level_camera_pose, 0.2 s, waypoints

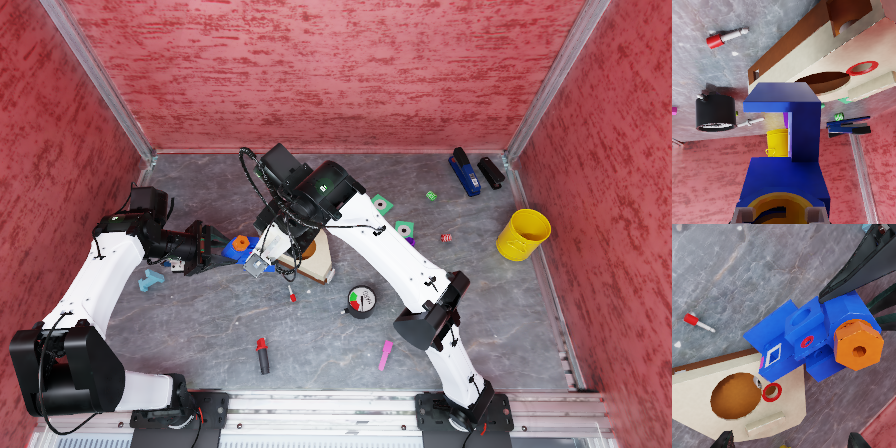R -124 645 359, -47 88 11, -75 -46 48, 48. L -234 735 376, 73 65 20, -15 -12 98, 36. Camera 924, -1 85 52, 100 1 0
R469661340453588511425454548048 L442684344573565520485488598036

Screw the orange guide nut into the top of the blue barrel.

R471657337450586513425450544048 L449684338576564506498493600000
